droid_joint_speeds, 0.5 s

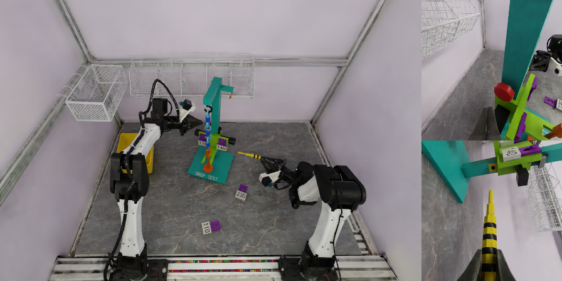R joints -3 116 33 76 -49 -85, 416 -201 98, 70 71 -8, 18 -7 98, 17. L joints -6 126 110 -20 65 35, 529 95 233, 24 -94 -26, -97 -25 -1, 0. Camera -102 56 877, 63 -1 -77, -1 -100 1

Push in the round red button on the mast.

[0.00, 0.00, 0.00, 0.00, 0.00, 0.00, 0.96, -0.10, -0.06, -0.14, 0.18, -0.08, -0.12, 1.00]
